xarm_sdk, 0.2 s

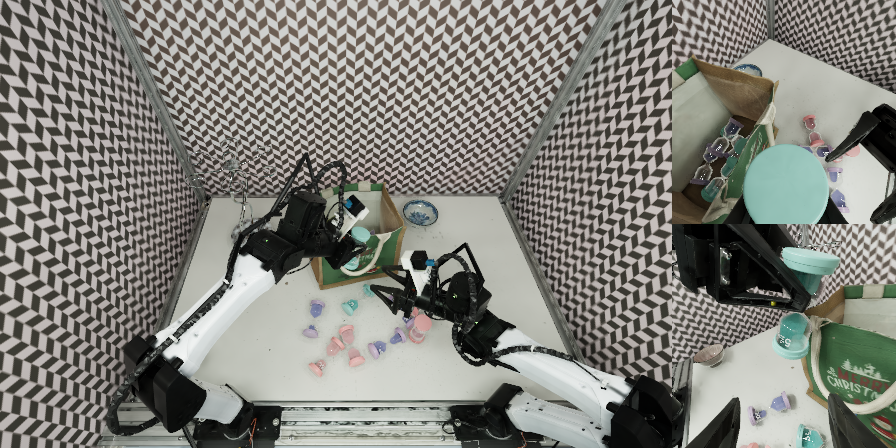R 247 -34 244, 48 87 -8, 86 -48 -18, 58. L 311 21 298, 41 -73 -55, -85 -53 7, 35. Camera -112 62 883, 63 1 -77, 0 -100 -1
right.set_servo_cartesian([247.2, -33.9, 244.0, -113.9, -78.4, -5.2])
right.set_gripper_position(534)
left.set_servo_cartesian([311.1, 20.8, 298.3, 173.0, -56.2, -52.3])
left.set_gripper_position(323)

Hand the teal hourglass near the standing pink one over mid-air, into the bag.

right.set_servo_cartesian([229.8, -72.5, 177.5, -154.1, -64.5, 27.8])
right.set_gripper_position(537)
left.set_servo_cartesian([327.7, 46.6, 306.0, 206.7, -45.0, -77.3])
left.set_gripper_position(168)
